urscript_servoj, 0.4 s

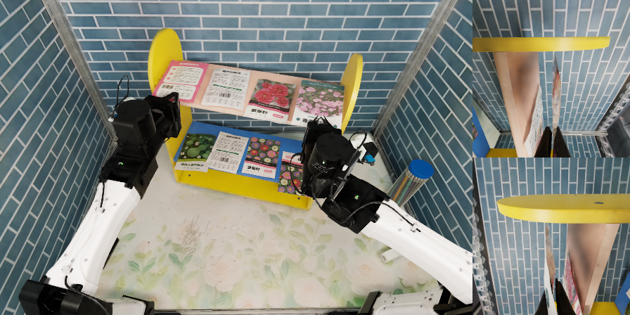R joints 48 76 79 -2 62 88, 344 -141 454, 97 -23 1, 1 -1 -100, 4. L joints -12 77 81 -5 0 -91, 432 207 452, 97 -22 -1, 1 0 100, 5. Camera -123 61 882, 64 -1 -77, -1 -100 1
servoj([0.8441, 1.3229, 1.3835, -0.0405, 1.0807, 1.5377]) # right
rq_move(243) # right
servoj([-0.2127, 1.3418, 1.4092, -0.0855, -0.0054, -1.5843]) # left
rq_move(242) # left

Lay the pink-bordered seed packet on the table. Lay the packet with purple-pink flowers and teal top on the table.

servoj([0.8486, 1.3139, 1.3723, -0.0319, 1.0621, 1.5207]) # right
rq_move(255) # right
servoj([-0.2119, 1.3375, 1.4089, -0.0805, -0.0133, -1.5772]) # left
rq_move(255) # left
